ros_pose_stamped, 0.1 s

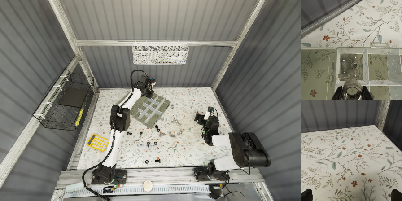R 368 -343 118, 93 -20 -29, -22 -98 -1, 94. L 576 44 120, 50 -39 -77, -59 -81 2, 25. Camera -118 68 880, 63 -2 -77, -3 -100 0
right_pose: {position: {x: 0.3680, y: -0.3428, z: 0.1175}, orientation: {x: 0.799, y: -0.090, z: 0.591, w: 0.060}}
right_gripper: {position: 0.0940}
left_pose: {position: {x: 0.5764, y: 0.0445, z: 0.1196}, orientation: {x: 0.896, y: -0.291, z: 0.316, w: 0.112}}
left_gripper: {position: 0.0247}

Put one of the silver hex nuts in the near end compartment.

right_pose: {position: {x: 0.3681, y: -0.3427, z: 0.1178}, orientation: {x: 0.799, y: -0.090, z: 0.591, w: 0.060}}
left_pose: {position: {x: 0.5850, y: 0.0416, z: 0.1370}, orientation: {x: 0.882, y: -0.298, z: 0.347, w: 0.118}}
left_gripper: {position: 0.0000}
